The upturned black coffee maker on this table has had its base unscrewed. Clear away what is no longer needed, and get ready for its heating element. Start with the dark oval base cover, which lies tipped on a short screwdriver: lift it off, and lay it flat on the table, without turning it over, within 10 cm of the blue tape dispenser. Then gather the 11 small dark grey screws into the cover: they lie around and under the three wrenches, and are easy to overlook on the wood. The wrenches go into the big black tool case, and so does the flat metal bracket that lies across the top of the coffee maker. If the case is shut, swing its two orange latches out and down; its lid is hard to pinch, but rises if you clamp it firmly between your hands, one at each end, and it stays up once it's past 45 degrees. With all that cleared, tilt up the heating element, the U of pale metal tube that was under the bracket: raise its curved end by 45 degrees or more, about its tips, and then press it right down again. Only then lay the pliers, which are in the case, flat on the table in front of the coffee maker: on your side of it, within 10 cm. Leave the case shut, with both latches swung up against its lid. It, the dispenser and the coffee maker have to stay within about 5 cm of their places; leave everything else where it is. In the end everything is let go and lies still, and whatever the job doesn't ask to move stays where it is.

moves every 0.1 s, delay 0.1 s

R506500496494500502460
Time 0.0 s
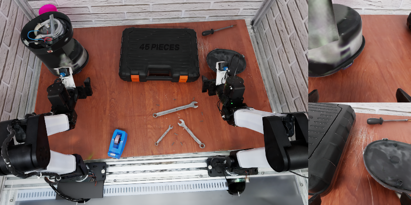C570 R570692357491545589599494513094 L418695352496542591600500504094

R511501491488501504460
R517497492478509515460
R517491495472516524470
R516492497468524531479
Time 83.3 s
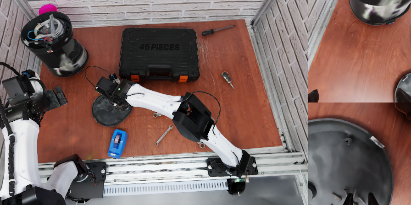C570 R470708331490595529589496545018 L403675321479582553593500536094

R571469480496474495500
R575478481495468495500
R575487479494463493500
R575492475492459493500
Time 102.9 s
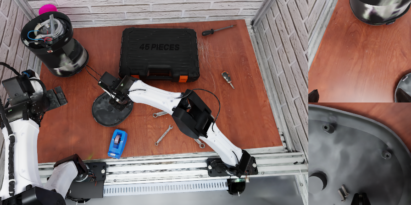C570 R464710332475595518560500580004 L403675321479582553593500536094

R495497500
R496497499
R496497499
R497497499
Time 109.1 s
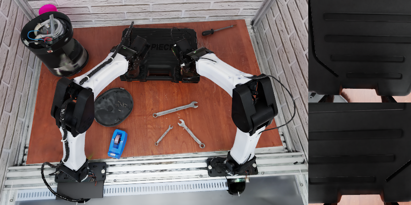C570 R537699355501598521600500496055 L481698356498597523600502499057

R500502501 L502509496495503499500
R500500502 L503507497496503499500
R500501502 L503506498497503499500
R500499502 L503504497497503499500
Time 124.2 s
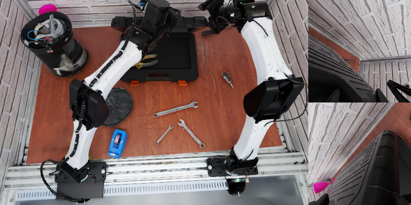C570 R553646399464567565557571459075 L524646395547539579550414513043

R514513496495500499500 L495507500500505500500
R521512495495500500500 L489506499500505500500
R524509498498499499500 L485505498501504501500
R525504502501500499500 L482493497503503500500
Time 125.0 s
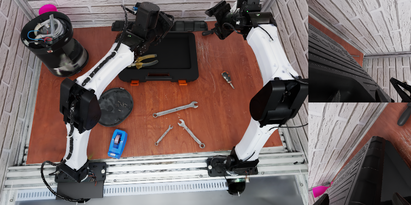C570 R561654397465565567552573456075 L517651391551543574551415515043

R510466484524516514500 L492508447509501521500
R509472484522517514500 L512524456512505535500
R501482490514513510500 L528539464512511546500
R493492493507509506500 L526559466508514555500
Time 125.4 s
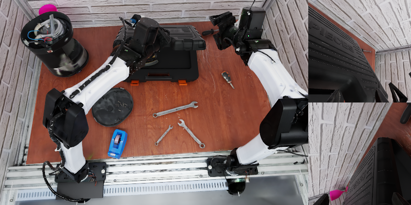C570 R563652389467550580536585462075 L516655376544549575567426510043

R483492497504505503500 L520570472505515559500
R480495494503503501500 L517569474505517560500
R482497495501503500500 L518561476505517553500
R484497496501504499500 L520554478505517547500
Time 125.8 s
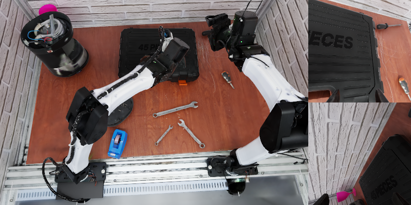C570 R557651389467545583531588464075 L527676367527566570595469493043

R484495498501504499500 L518547486504513532500
R484494500501504499500 L513543495504508520500
R483493502501503500500 L502535502503504511500
R483492504502503500500 L497527511503501506500
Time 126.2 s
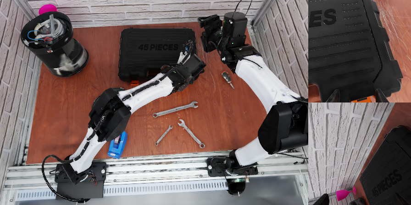C570 R550650388467545583531588464075 L535692362517572567598497478043

R490497503 L497521511503500504500
R497501502 L495526509502500504500
R503501502500503499500 L493530505500500505500
R504500502500503499500 L492534501498500506500
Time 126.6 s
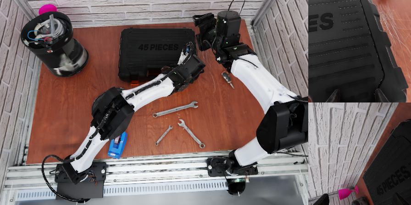C570 R545649388467544583531589465075 L537693365518569570597497478043

R504500502 L490536498497500507500
R504500502 L489539496496500508500
R503500501 L488541494495501509500
R502500500 L487543492494501509500
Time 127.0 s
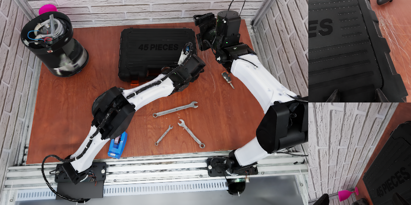C570 R546649388469544584531588465075 L538693367519566573598496478043

L482555486490501512500
L477568480486502516500
L470585472481503520500
L463602466477503524500
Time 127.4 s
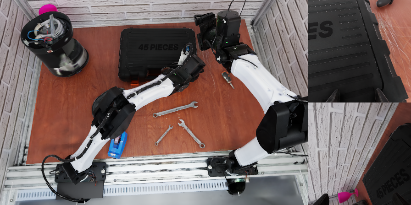C570 R546649389470544584530588464075 L538693368519565574598496478043

R500496506499499500500 L464600466478503523500
R500493513498499500500 L464599466478503523500
R500488520 L464599466477502523500
R501490522497499500500 L464599466477502523500
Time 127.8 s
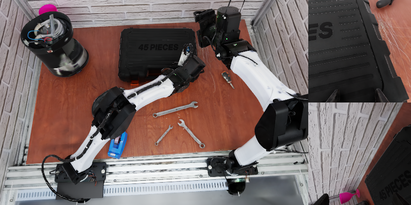C570 R545646392470543585530589465075 L538693368519564574598497478043

R502493522496499499500 L464599466476502523500
R504495523495499499500 L464599466476503523500
R505497523495499499500 L464599466476503523500
R504499524495498499500 L464599466477502522500
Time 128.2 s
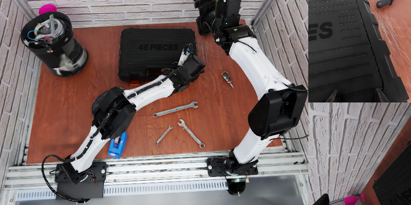C570 R545639401470543585530589466075 L538693368519564574598497478043

R504501524495498499500 L464599466477502523500
R503503525495498499500 L464599466476503523500
R503502524496498499500 L464599466476503523500
R503501524497498499500 L464599466476503522500
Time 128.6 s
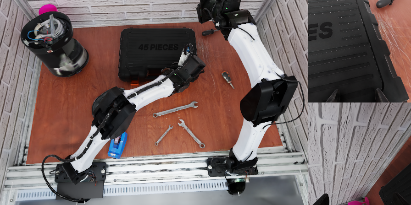C570 R545635411470542586529589466075 L538693368519564574598497478043

R503505514497498498500 L464599466476502522500
R503509505497498498500 L464599466476503523500
R503513498496498498500 L464599466476503522500
R503511498497498498500 L464599466476503523500
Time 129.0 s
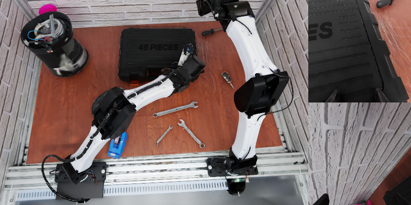C570 R545633416471542586529590466075 L538693368519564574598497478043

R502510498497498498500 L464599466476503523500
R503510499497498498500 L464599466476502522500
R503509499497498499500 L464599466476503522500
R502507500 L464599466476503523500
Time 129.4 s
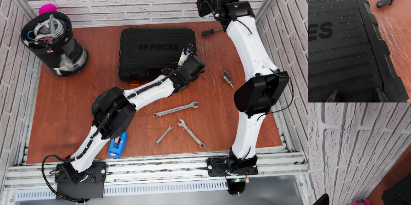C570 R545634416470544585530589465075 L538693368519564574598497478043

R500506500 L464599466477503522500
R498504500 L464599466476503522500
R498503501 L464599466476502522500
R499502501 L464599466476502522500
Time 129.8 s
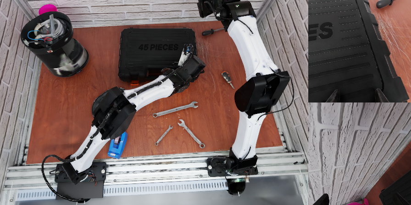C570 R546635416470545584530588464075 L538693368519564575598497478043

R499502500 L464599466476502522500
L464599466476502522500
R499497500 L464599466476502522500
R500497500 L464599466476502522500
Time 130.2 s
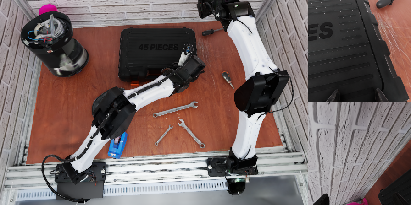C570 R546637416469546584531588463075 L538693368519564575598497478043

R501497500 L464599466476503522500
R500497500 L464599466476503522500
R500497500 L464599466476502522500
R500497500 L464599466476502522500
R501497500 L464599466476502522500
R500497500 L464599466476502522500
R500498500 L464599466476502522500
R500498500 L464599466476502522500
R501498500 L464599466476502522500
R500498500 L475569477484502516533
R500497500 L485540487491501509533
R500497500 L489521494495500506519
R500498500 L493502500499499503500
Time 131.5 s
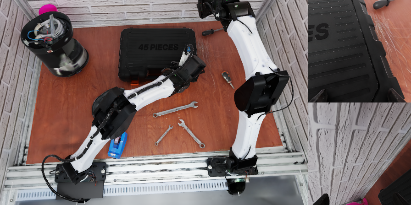C570 R546637416469546584531588463075 L539693368521563575597496477074

R500498500 L492489495498499503500
R500498500 L492475491498500502500
R501501493503499500500 L474460491498497492500
R502504485505498500500 L457445492498495482500
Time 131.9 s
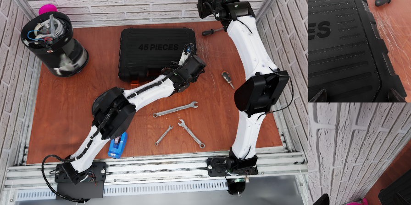C570 R546637416469545584531588464075 L538693367519566573597497477075

R505520466503495498500 L435440495497490472500
R507521453504492497500 L427438504498487464500
R509522444506490496500 L426450505496485459500
R511524443507488495500 L428464502494486457500
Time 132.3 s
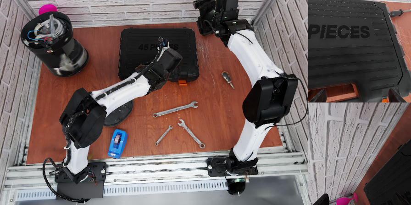C570 R548651404467551579534585459075 L515681365524565572596476489075

R511529443507487494500 L432479498492487457500
R509534443506486493500 L433486497491488457500
R509535443506486493500 L433490497492489458500
R509535444507487494500 L432492498493490460500
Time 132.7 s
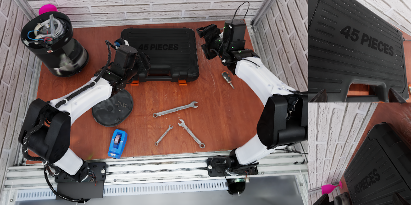C570 R553666384462554575542582462075 L486679365533562571581442513075

R508540457507489495500 L439502503495492467500
R507546469507491496500 L448512508498495474500
R503543487505493497500 L473520508499499484500
R501540498502495497500 L493528507499501491500
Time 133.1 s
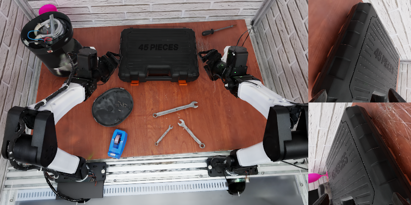C570 R557682369458555572549581466075 L461683367538557573557423530075

R499524503502497498500 L507521501500503496500
R499512501502497499500 L510509498501503497500
R500504498 L508498497503503498500
R500504497 L507495497503503498500
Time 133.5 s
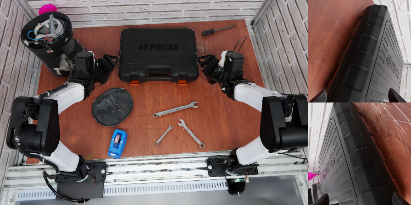C570 R557689370458555572550580468075 L458691369540557572553422533075

R500506496 L507497496503503499500
R500507495 L507498496502502499500
R500508495 L505498496
R500507496 L504498497
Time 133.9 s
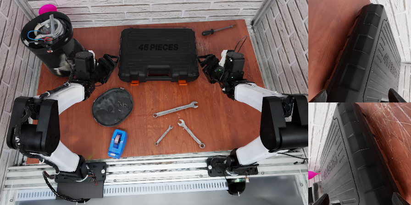C570 R557688370457554572551581470075 L459690369541556572553421531075

R500504498 L502497498
R500502499 L500497499
L500496500
L500496500
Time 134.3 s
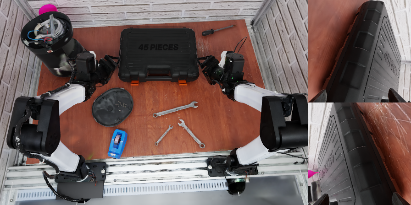C570 R557690369456554572551580470075 L460691368542555572553421530075

L500496500
L500496500
L500498500
hold
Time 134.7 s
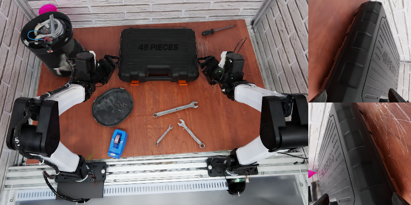C570 R557690369456555572551580470075 L460690368542555572553420529075

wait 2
R500503504 L501505504
R499506509 L503508508
R498507511 L504511510
R497503513501501500500 L505514512
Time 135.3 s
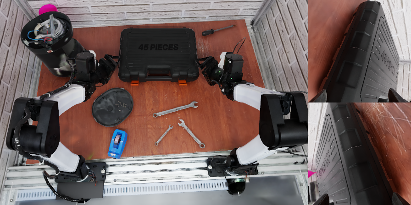C570 R557693369456556570551580468075 L461690368543554572553420529075

R495494514503501500500 L506513512
R493489515505501500500 L506508511
R493489513504502500500 L506504510
R491490511503501500500 L504503510
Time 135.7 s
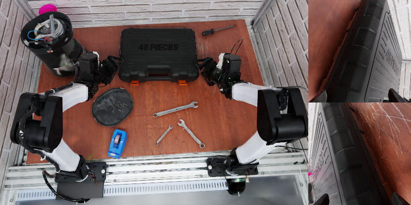C570 R557695370456557570552579468075 L463693369544555571553420529075

R492491509 L504503509
R492490509503501501500 L503504509
R487489507503499503500 L509502506500502499500
R481488505502496504500 L514501504500504497500
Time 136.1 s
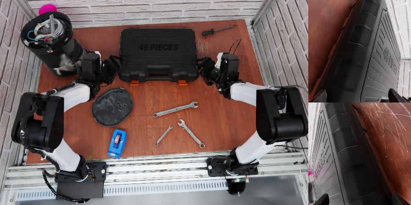C570 R555695370456556570552580469075 L465692369544554571552420529075

R474486502502493506500 L522498500500508495500
R469485499502491508500 L531496497500511493500
R462483497502488509500 L539493494500514492500
R454481494502485511500 L547491490500517490500
R455481494502485511500 L547491490500517490500
R455481494502485511500 L546492490500517490500
R456481494502485511500 L546492490500517490500
R456481494502485511500 L546492490500517490500
R456481494502485511500 L546492490500517490500
R455481494502485511500 L546492490500516490500
R455481494502485511500 L546491490500516490500
R456481494502485511500 L546491490500517490500
R455473497505485511500 L547482493503517489500
R454464500508484512500 L548473496506517489500
R454460499507484512500 L548469495506517488500
R454456498507484512500 L547465495506517488500
R454448499508484512500 L547458495506517488500
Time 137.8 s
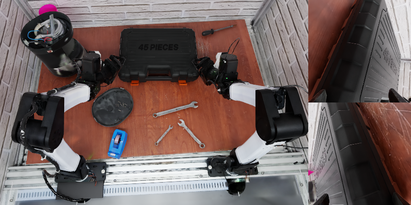C570 R554695370455556570552580469075 L465692369544554571553420529076

R455441498509484513500 L547450495507518487500
R455431499510484514500 L547441496508518487500
R455425501511484514500 L547434497509518486500
R455420503512484515500 L547429499510518485500
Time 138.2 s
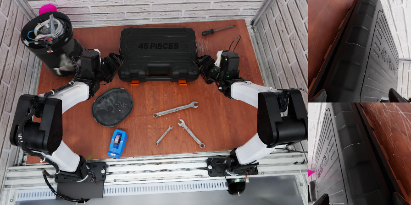C570 R554691371455556570552580469075 L465688370544554572552420529076

R454418505512483515500 L547427500510518485500
R454416507513483516500 L547425502510519485500
R453415507512482516500 L547424503510519485500
R452415509512481516500 L547425506510520484500
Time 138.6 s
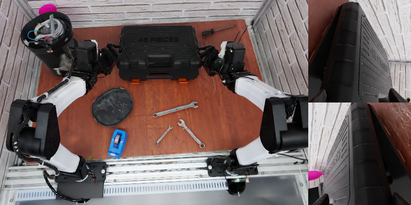C570 R555678375455551573550582473075 L466676374544550574551418525076

R450416509512480516500 L548425507510520484500
R449419510511480516500 L549428509510521484500
R448426511510479516500 L550434510509522485500
R447436512508478515500 L552445512506522486500
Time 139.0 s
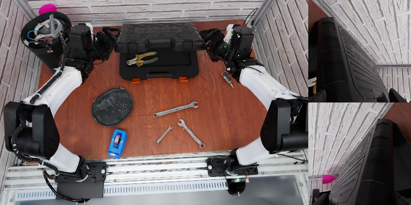C570 R555660384455541579547586481075 L465658382545540580547414517076

R446445513505478515500 L554453513505523487500
R445452514504477514500 L555460514504524487500
R444457514504477514500 L557465514503525487500
R443464513503477513500 L559471512503525488500
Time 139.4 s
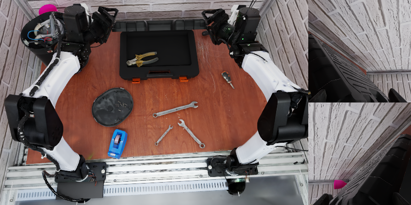C570 R555647396453533582543589489075 L464645394545533583544411511076

R441469511502477513500 L561476511502526488500
R440475509501477512500 L563482508501526489500
R440479508500476512500 L565486506501526489500
R439484504499476511500 L566490502500527489500
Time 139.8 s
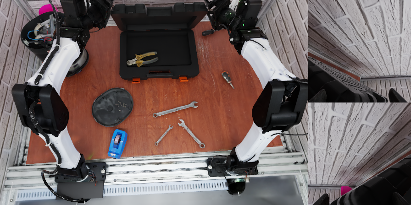C570 R555639407452526584541591495075 L464638406545527585542409506076

R438488502498476511500 L567493499500527490500
R437491497498476510500 L569497495499527491500
R436494493497476510500 L569499491499528491500
R436496488496476509500 L570501486498528492500
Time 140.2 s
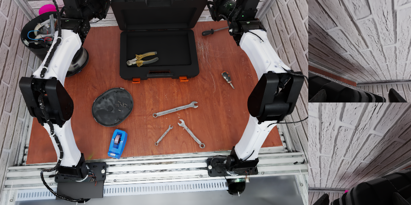C570 R555636415452522585538592498075 L463635414545523586540408503076

R436497485496476509500 L570502483498528492500
R436498481495476508500 L570503479498528492500
R436499479495476508500 L570504476497528492500
R436499478495476508500 L570504475498528493500
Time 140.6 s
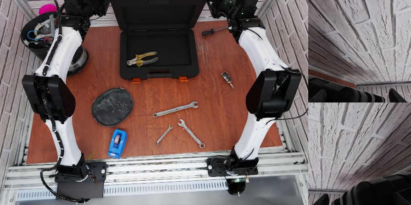C570 R555635417451520585538593499075 L463635416545522586539408503076

R436499478495476508500 L570504475498528493500
R436499478495476508500 L570504475498528493500
R436499478495476508500 L570504475498528493500
R436499478495476508500 L570504475498528493500
R436499478495476508500 L570504475497528493500
R450499484496482506460 L555504481498521494460
R464500489497488504460 L539503488498514496460
R473493492501491503475 L528497491501510497465
